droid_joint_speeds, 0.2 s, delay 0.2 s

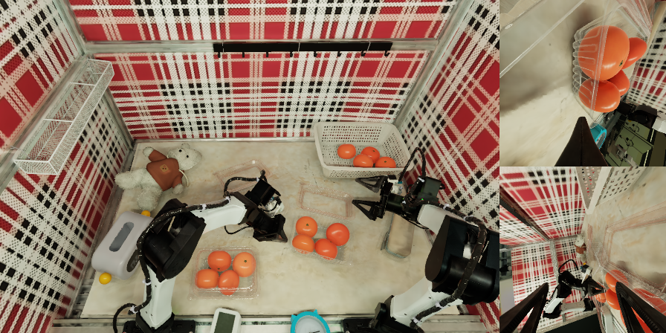R joints -25 95 50 -9 -74 44, 368 -297 163, 55 81 -23, -22 -12 -97, 93. L joints -42 113 73 -26 37 -37, 255 -57 63, -18 -66 -73, -16 -71 68, 0. Camera -120 55 890, 64 0 -77, -1 -100 0

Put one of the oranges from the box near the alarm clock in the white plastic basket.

[0.00, -0.02, 0.02, -0.06, 0.02, -0.05, 0.00, 0.00, -0.04, -0.06, 0.05, 0.00, -0.03, 1.00]
